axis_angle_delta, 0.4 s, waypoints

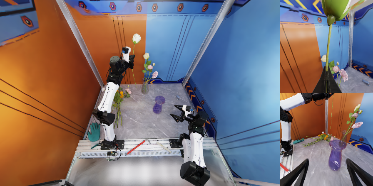R 198 -219 252, 57 82 -2, 82 -57 1, 93. L 497 98 560, 79 -58 19, -56 -82 -13, 2. Camera -133 59 878, 64 -1 -77, -2 -100 -1

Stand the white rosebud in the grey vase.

right position: 0.0 0.0 0.0
left position: 1.8 -3.2 2.3; rotation: -0.42 -0.82 0.40 14.9; gripper: 0.0
